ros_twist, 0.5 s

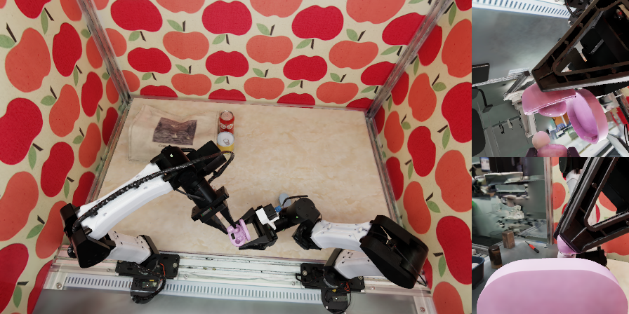R 43 13 224, -44 89 11, 90 44 -2, 58. L 49 41 281, -51 -63 -59, 53 -77 36, 20. Camera -182 24 974, 54 1 -84, 6 -100 2

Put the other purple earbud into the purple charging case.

right_twist: {linear: {x: 0.000, y: 0.000, z: -0.001}, angular: {x: 0.00, y: 0.00, z: 0.00}}
right_gripper: {position: 0.045}
left_twist: {linear: {x: -0.001, y: -0.001, z: -0.001}, angular: {x: 0.01, y: 0.03, z: 0.03}}
left_gripper: {position: 0.016}
